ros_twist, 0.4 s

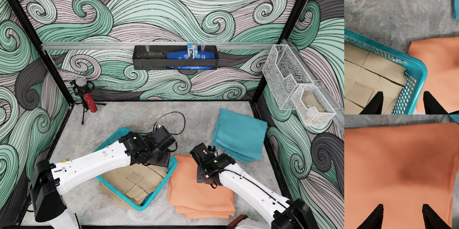R 214 -215 94, 31 -10 -95, -15 -99 6, 56. L 260 -13 175, 41 -19 -89, -21 -97 11, 56. Camera -125 -63 890, 65 0 -76, 0 -100 0

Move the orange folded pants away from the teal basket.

right_twist: {linear: {x: -0.002, y: -0.009, z: -0.085}, angular: {x: -0.02, y: 0.01, z: 0.02}}
right_gripper: {position: 0.056}
left_twist: {linear: {x: -0.028, y: -0.082, z: -0.006}, angular: {x: -0.03, y: 0.05, z: 0.10}}
left_gripper: {position: 0.056}
